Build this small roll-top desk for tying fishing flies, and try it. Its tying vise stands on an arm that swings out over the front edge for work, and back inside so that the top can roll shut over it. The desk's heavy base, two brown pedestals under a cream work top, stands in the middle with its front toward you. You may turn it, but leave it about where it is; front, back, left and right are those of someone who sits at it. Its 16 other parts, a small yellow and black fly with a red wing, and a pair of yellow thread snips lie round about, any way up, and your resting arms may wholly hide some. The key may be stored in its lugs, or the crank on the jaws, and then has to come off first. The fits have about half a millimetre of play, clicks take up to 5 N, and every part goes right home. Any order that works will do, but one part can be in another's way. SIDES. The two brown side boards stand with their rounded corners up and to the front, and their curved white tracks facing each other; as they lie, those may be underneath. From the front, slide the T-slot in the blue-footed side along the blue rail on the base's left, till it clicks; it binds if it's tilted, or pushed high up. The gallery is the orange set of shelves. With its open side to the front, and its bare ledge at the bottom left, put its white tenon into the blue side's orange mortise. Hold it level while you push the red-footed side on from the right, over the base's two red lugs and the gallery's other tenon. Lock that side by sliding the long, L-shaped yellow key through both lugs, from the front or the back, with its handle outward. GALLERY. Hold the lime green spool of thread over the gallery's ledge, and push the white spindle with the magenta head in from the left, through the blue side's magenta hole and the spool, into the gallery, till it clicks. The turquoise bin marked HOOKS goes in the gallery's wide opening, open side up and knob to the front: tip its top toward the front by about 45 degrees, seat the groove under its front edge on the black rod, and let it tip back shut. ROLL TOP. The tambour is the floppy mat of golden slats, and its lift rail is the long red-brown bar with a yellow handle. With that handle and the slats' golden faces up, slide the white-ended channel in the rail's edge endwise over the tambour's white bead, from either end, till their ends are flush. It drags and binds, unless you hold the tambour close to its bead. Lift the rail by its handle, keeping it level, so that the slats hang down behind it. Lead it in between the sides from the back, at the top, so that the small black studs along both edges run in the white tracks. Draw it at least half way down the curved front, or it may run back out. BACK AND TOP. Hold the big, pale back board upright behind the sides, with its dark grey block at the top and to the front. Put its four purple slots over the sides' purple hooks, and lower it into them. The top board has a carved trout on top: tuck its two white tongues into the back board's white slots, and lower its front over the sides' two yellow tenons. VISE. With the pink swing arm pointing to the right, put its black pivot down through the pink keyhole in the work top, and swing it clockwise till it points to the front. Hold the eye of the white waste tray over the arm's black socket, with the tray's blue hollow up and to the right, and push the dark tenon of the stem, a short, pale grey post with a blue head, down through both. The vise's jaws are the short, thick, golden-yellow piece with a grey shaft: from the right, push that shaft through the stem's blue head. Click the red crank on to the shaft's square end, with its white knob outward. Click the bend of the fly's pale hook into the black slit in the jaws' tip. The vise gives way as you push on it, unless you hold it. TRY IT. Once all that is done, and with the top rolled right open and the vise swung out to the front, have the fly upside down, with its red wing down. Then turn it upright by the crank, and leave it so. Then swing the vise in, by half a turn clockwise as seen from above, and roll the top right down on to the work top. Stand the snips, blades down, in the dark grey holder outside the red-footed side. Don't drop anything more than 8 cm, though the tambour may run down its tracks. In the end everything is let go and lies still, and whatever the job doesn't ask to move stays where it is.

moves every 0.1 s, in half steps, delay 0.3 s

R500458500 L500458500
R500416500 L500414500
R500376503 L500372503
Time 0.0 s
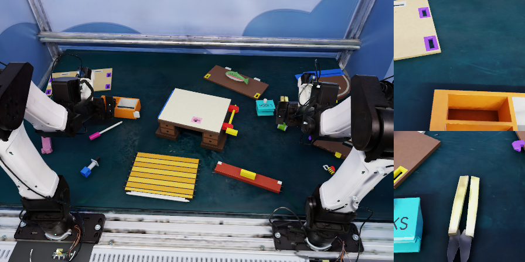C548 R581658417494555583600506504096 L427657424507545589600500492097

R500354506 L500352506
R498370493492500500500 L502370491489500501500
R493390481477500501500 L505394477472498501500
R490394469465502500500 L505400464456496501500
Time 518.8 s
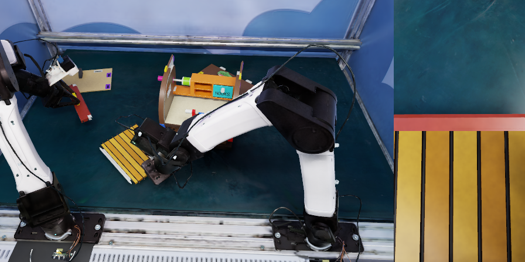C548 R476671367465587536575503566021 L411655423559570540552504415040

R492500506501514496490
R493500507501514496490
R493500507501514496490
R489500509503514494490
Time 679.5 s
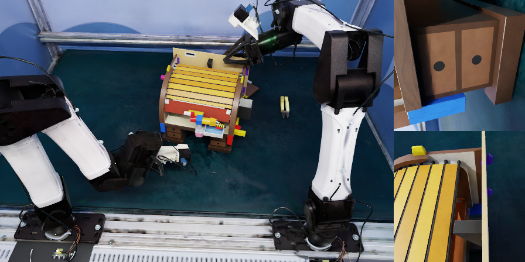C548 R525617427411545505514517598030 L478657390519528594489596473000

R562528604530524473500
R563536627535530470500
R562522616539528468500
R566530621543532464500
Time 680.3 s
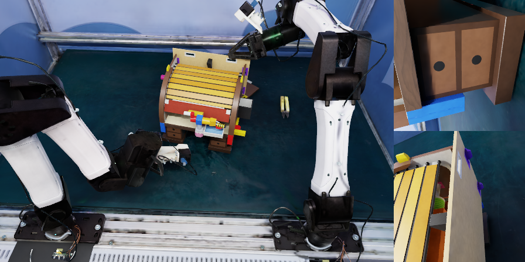C548 R528619433410543501518536592030 L478657390519528594489596473000

R574540629566526451500
R574538629567526453500
R574538629567526453500
R574540629567526453500
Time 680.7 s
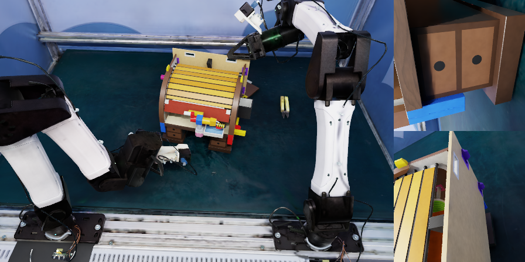C548 R527620433409542501520541589030 L478657390519528594489596473000

R574540629567526453500
R574538629567526453500
R574540629566526451500
R574538629566526451500
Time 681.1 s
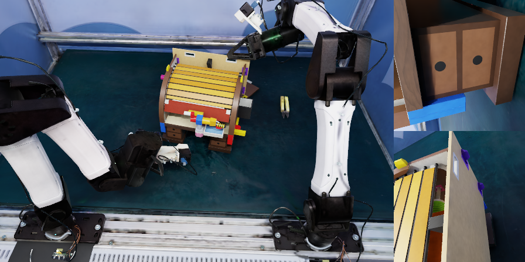C548 R527620433409542501520541589030 L478657390519528594489596473000

R574538629566526451500
R574538629566526451500
R500500500500500500500
hold
R507502507
R531500534521508489500
R540500542525510487500
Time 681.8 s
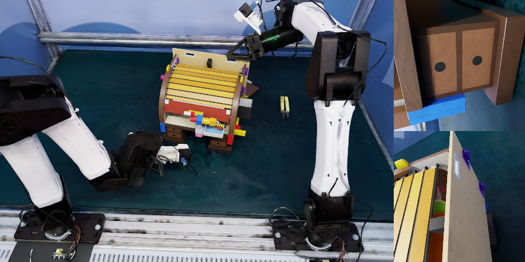C548 R525620431408540498518545588030 L478657390519528594489596473000

R540500542526510486500
R542494543528510487500
R540486542529510486500
R538480542529510486500
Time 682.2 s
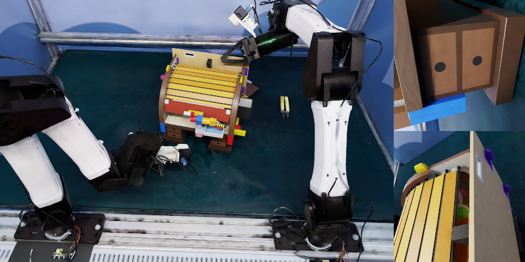C548 R522620428407537494514551585030 L478657390519528594489596473000

R535474542532508486500
R533470541536508484500
R535470539539508484500
R537468536543508482500
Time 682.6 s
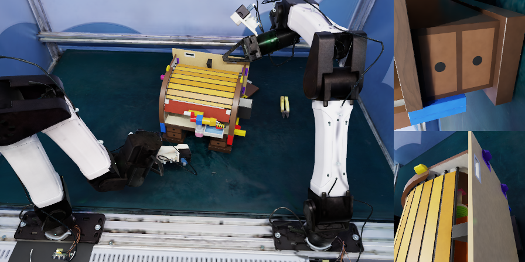C548 R524619429407537495515551585030 L478657390519528594489596473000

R540460533550508480500
R543448533555508477500
R545438530562508476500
R568440523568508475500
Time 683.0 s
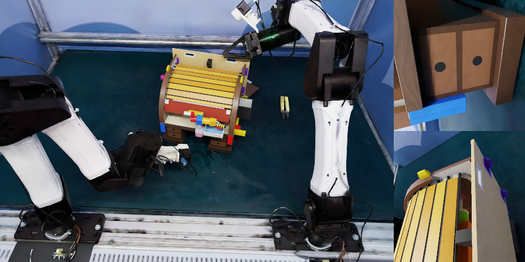C548 R524617429407537495515549586030 L478657390519528594489596473000

R589448518572508474500
R606460514572508474500
R611472511569508471500
R608484512566508468500
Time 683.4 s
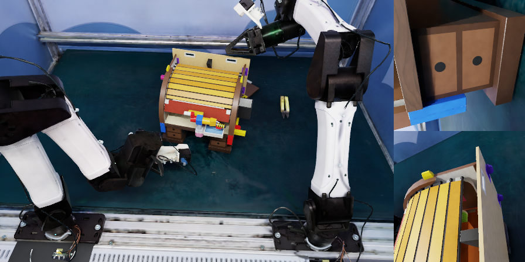C548 R527612428408539500516538591030 L478657390519528594489596473000

R604490510563510466500
R600508526552520461500
R600526545542530457500
R585524552538530458500
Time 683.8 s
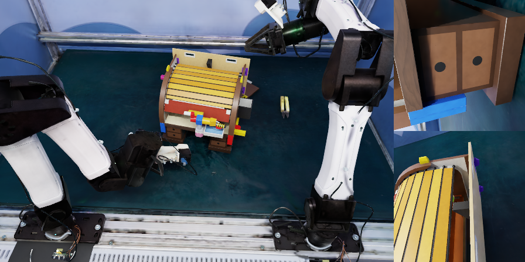C548 R541609426409541511520519596030 L478657390519528594489596473000

R588530564533536457500
R594530572532542456500
R590518568530540457500
R586520581530542457500
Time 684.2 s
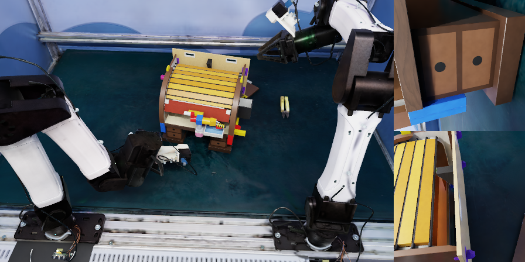C548 R548615426414547518528514595030 L478657390519528594489596473000

R578526592530544457500
R571518586531538460500
R559518593529538462500
R549518604531538463500
